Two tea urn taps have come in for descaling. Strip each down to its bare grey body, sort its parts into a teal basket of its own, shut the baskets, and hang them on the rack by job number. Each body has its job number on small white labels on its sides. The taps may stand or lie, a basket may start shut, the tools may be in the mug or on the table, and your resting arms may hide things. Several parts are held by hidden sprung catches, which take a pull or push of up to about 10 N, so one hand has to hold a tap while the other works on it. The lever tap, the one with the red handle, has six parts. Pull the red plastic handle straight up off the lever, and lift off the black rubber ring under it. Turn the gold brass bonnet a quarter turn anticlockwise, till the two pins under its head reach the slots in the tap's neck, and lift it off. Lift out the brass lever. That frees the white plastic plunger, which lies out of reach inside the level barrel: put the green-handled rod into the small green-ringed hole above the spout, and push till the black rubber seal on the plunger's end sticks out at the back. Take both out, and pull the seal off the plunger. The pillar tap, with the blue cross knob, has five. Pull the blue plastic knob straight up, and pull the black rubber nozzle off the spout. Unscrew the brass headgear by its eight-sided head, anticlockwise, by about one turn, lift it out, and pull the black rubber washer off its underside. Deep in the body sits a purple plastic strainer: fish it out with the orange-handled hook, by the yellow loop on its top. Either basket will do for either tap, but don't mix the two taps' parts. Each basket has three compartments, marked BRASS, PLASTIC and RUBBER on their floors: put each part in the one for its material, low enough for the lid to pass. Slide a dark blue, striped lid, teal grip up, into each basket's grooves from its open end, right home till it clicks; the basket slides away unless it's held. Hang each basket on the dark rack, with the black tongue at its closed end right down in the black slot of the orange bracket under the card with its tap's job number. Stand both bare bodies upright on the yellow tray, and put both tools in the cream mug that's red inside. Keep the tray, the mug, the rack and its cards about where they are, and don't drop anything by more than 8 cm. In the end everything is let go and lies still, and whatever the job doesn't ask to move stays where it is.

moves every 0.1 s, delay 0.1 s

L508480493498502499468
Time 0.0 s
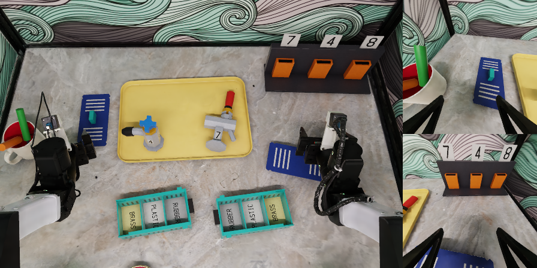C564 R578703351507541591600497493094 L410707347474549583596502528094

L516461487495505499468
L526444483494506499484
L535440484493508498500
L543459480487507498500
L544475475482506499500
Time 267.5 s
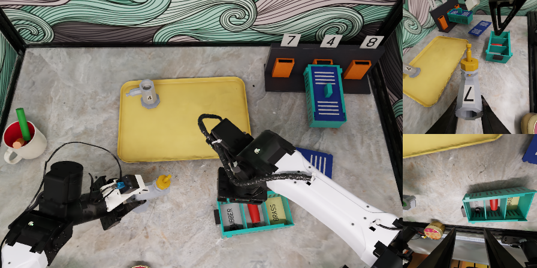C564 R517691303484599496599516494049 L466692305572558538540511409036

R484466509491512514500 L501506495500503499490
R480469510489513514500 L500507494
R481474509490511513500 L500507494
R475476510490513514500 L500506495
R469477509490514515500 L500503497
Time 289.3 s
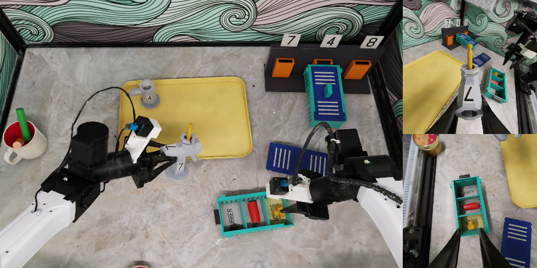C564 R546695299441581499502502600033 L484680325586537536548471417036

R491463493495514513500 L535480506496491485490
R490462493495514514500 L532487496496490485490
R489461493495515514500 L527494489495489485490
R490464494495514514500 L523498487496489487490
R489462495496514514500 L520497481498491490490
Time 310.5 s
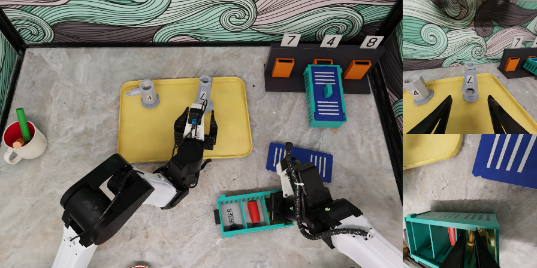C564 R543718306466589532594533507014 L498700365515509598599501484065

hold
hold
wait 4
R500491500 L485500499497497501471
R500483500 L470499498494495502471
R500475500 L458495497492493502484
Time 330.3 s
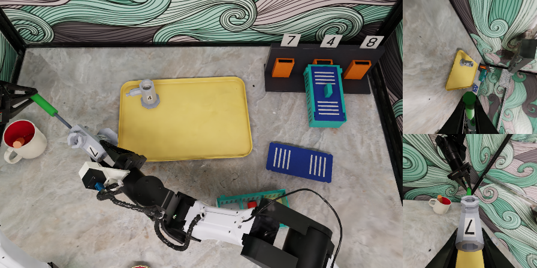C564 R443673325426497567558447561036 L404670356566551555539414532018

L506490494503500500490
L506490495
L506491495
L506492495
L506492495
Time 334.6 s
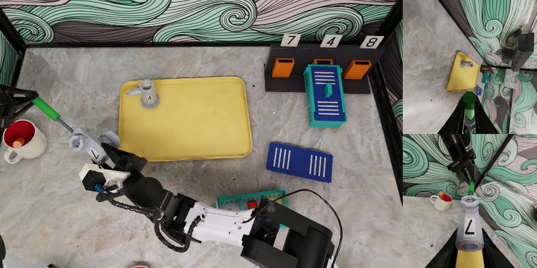C564 R443676325427501568557445562036 L407665352559552562548416525018

R498486501502499505490 L541515472485505485490
R497485501502499505490 L540516473483506483490
R497483501502499506490 L542516472482506481490
R497482501503498506490 L544516470481506480490
R497482502503498506490 L546516468481507480490
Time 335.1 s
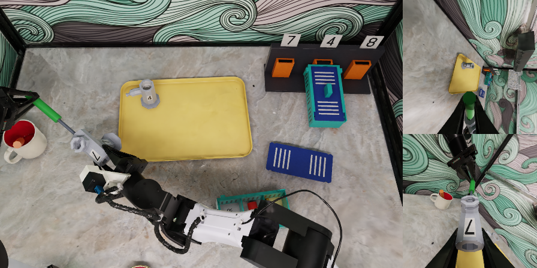C564 R443677324427502569556445562036 L408665351556552564552417522018

R496480502503498507490 L548516466480507479490
R496479502503498507490 L549516466480507479490
R496479502503498507490 L549517466479507478490
R496478502503498507490 L548517467478508477490
R496478502503498508490 L548517467477508476490
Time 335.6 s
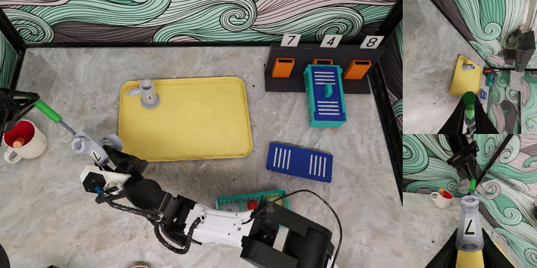C564 R443678324427503569556445562036 L408665351553553566554419521018

R496478501503498508490 L548517467477508476490
R496478501503498508490 L548517467477508476490
R496478502503498508490 L548517467477508475490
R496478502503498508490 L548517467477508475490
R496477501503498508490 L548517467477508475490
R496478501503498508490 L542516472478508476490
R496478501503498508490 L536514478479508477490
R496478501503498508490 L530513483480507478490
R496479501503498507490 L524512488482507478490
R496481501503498506490 L519509492485506480490
R496482501503498506490 L513506496489506482490
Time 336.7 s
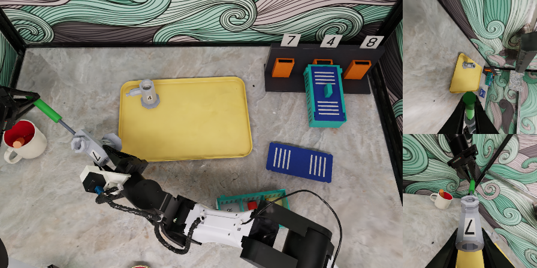C564 R443678324427502569557445561036 L408666351556555562552418526018

R496483501502498506490 L507502500492505485490
R496485501502498505490 L501500504494503487490
R496488501502498504490 L497500507496502490490
R498492501501498503490 L494502508498501492490
R501498502 L492504508499501494490
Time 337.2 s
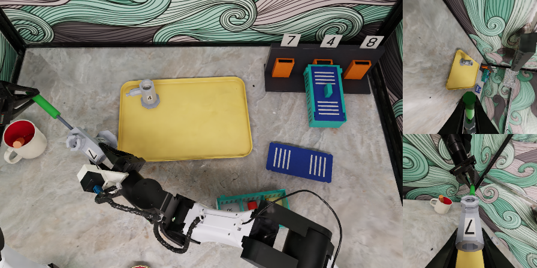C564 R442673324426497567558447562036 L408664353562553557546416528018

R502503503 L492506509499501494490
R503505503 L493506510499501495490
R502505502 L494507510498500495490
R501505501 L495508509498500495490
R501505500 L495508509498500495490
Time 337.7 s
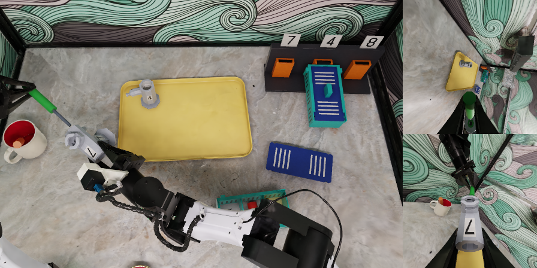C564 R442672324425495566558447562036 L405664356563553557546416528018

R501505500 L496508509498500495490
R501505501 L497508507498500495490
R501505500 L498508505498500495490
R501504500 L499508503498500495490
R501504500 L499508503498500495490
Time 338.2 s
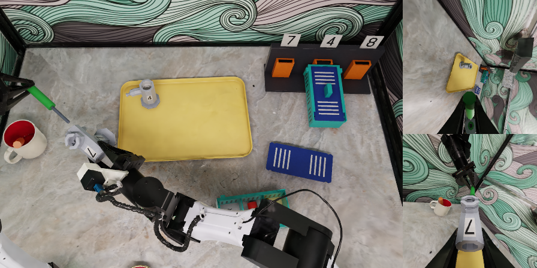C564 R442672324425495566558447562036 L404664358563553557546415527018

R501505500 L499508503498500495490
R500505500 L499508503498500495490
R500504500 L499507503498500495490
R500504500 L499504502499500497490
R501504500
R500504500
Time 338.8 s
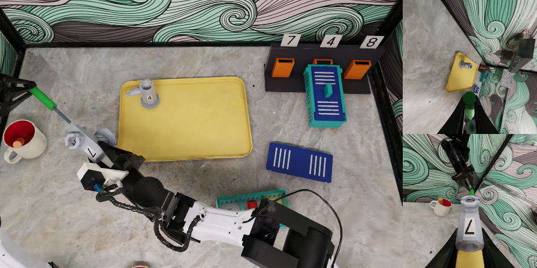C564 R442672324425496566558447562036 L404666359565551556543414529018

R500503500
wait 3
L499499495
L499499491499500500490
L499499491
L502498490
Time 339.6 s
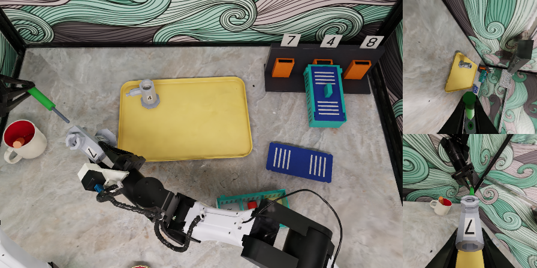C564 R442673324425496567558447562036 L403666358565551556541414530018

L504497489
L504497488500501501490
L506497486
L509496486
L510496487
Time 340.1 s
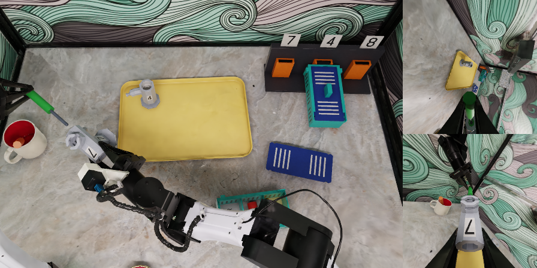C564 R442673324426496567558447562036 L403667356566551555540414532018

L508496491502501502490
L505496494503501502490
L504497496502501502490
L504497496502501502490
L504497496502501502490
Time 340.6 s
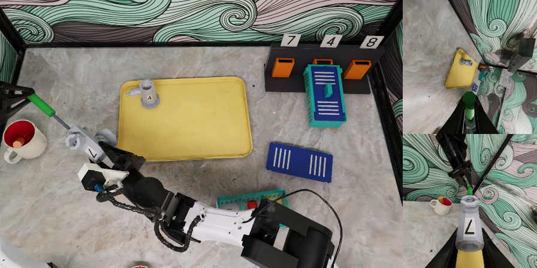C564 R442673324426496567558447562036 L404666354566551555540414532018

L503497497502501502490
L501498498
hold
hold
hold
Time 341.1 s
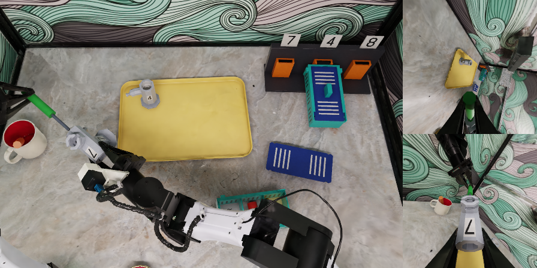C564 R442673324426496567558447562036 L405665353565551556542414530018

hold
hold
L502502500
L505503499
L506503498
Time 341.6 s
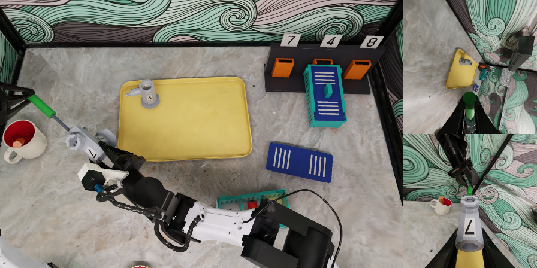C564 R442673324426496567558447562036 L405666353565551556542414530018

L507500497
L509499496
L511500494
L512502492498500498490
L515504490495500497490
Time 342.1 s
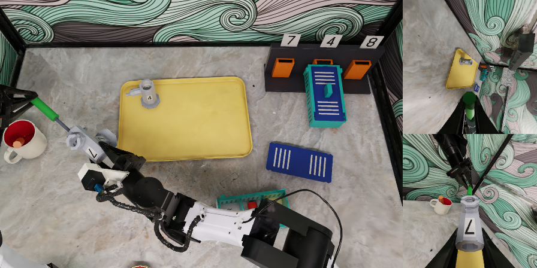C564 R442673324426497567558447562036 L406666352564551558543414527018

R500498500 L518506488491501495490
R500497500 L521508485489501493490
R500496500 L526509481488502492490
R500495500 L531509477487503491490
R500493501 L535509474486503490490
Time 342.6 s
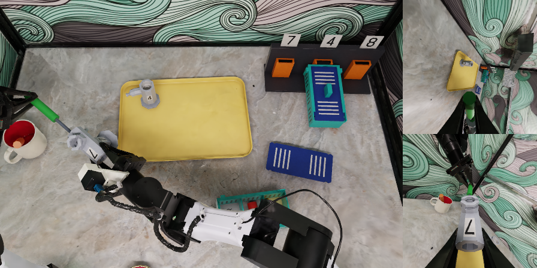C564 R442675324426499567557446562036 L406666352562551560546415525018

R501491501501500504490 L538509473485504488490
R501490502502500504490 L540510472483504486490
R501488502502500505490 L541510473482505485490
R501487503502500505490 L543511472481505483490
R501486503502500505490 L545512470480506482490
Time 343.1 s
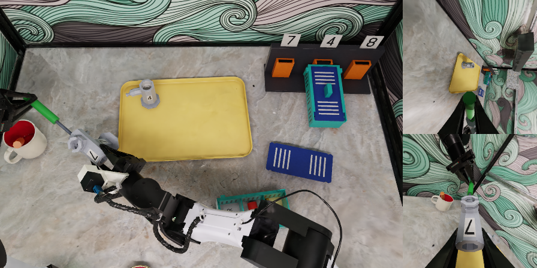C564 R442676324426501567556446562036 L406666351557551564550416522018

R501485503502500506490 L547512468479506482490
R501484503503500506490 L549512467479507481490
R501483503503500507490 L549511466478507480490
R500482503503499507490 L549512466478507479490
R500482503503499507490 L548512467477507478490
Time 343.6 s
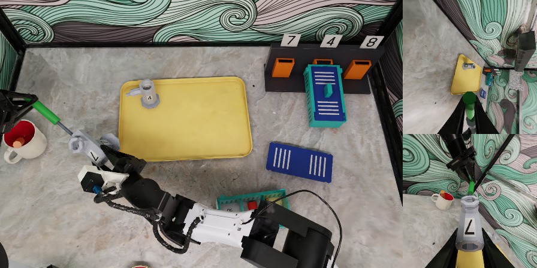C564 R442677324427503568556445562036 L407666350555552565553418521018

R500482503503499507490 L548512467477507477490
R500481503503499508490 L548512467476507477490
R500481503503499507490 L548512467476507477490
R501481503503499508490 L548512467476507477490
R500481503503499508490 L548512467476507477490
R500481503503499508490 L548512467476507477490
R500481503503499507490 L542510472477507478490
R500481503503499507490 L536509478478507478490
R500481503503499507490 L530507483479506479490
R500483503503499507490 L525507488481506480490
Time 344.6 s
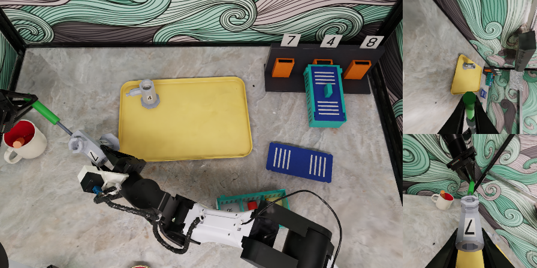C564 R442677324427502568556445562036 L406666350555553564553418522018

R500485503503499506490 L520505492484506482490
R500486503503499506490 L514501496488505484490
R500487502502499505490 L509499500490504486490
R500489502502499504490 L503498504493503488490
R500491502501499503490 L498497508495502490490
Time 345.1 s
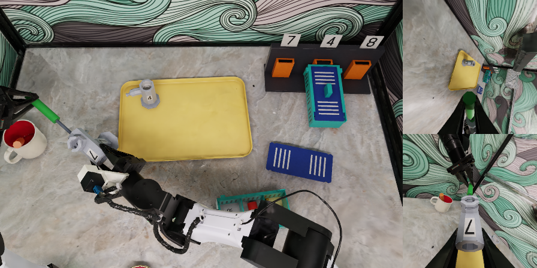C564 R442675324426499568557446562036 L407667352561554558547416528018

R500493502501499503490 L493497509497501493490
R500494502 L492498510499501496490
R500495501 L492499510499500497490
R500497500 L493502510499500497490
L494503511499500497490
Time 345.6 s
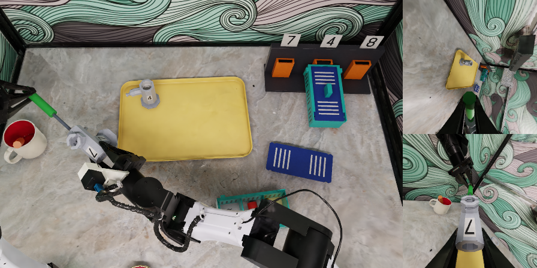C564 R442673325426497567558447561036 L405665354564552556544415529018

L494504512498500497490
L494503512498500497490
L494503511499500497490
L496504508498500497490
L498504505498500497490
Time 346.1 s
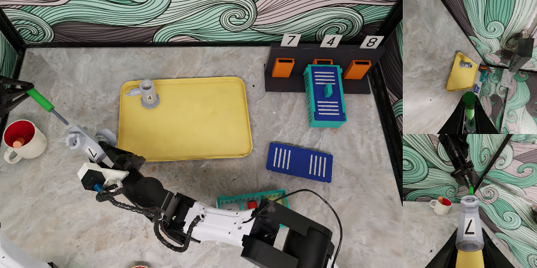C564 R442673324426496567558447562036 L404665357565552556544415529018

L498503505498500497490
L498503504
L498503504
L498503504
L498503503
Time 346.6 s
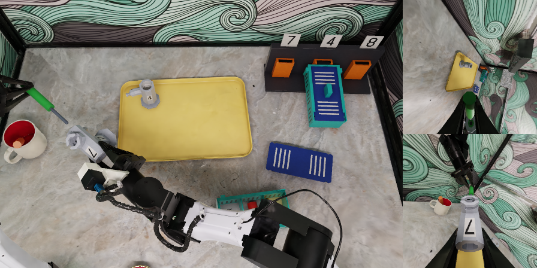C564 R442673324426496567558447562036 L403666358565552556543414529018

L499502501
hold
hold
hold
hold
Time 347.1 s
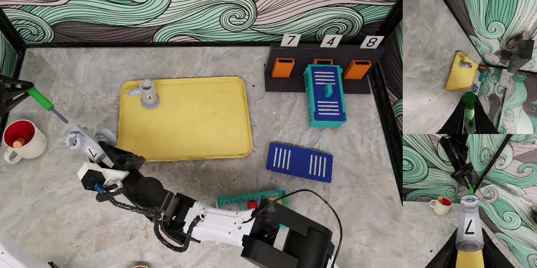C564 R442673324426496567558447562036 L403666358566551555541414530018

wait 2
L501500496
L502499492501499500490
L502499492
L504498490
L504493490
L505491489503499501490
L506492489503499501490
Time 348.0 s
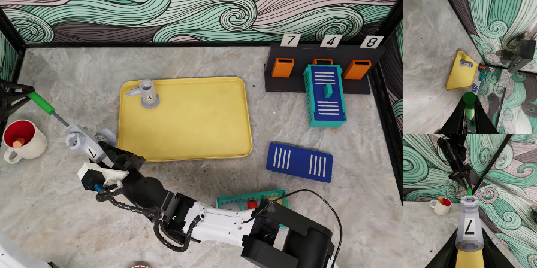C564 R442673324426496567558447562036 L403668357566551555540414532018

L508494489
L507495491
L506494494
L504494496
L504494496
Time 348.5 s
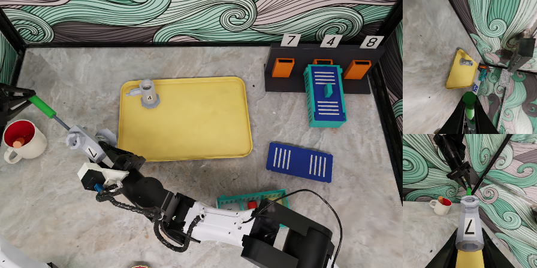C564 R442673324426496567558447562036 L404668354566550556540414531018

L504494496
L504495496
L503495497
L502497498
hold
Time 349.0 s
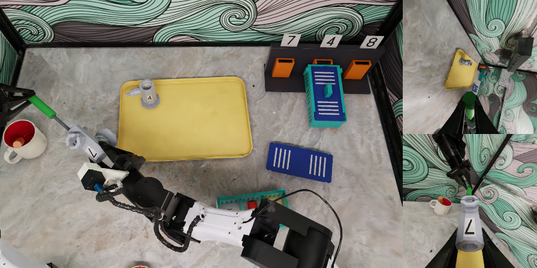C564 R442673324426496567558447562036 L405666353565550557540414530018

hold
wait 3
L502500499
L504501497501500499490
L505501496
L505499495
